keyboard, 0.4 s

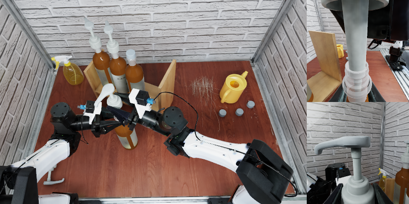R -135 532 323, -90 -29 34, 35 2 94, 44. L -140 643 322, 100 0 9, 9 -1 -100, 29. Camera 892, -3 86 52, 100 3 0

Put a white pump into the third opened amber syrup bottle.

R> f35 l1 x44 L> x29
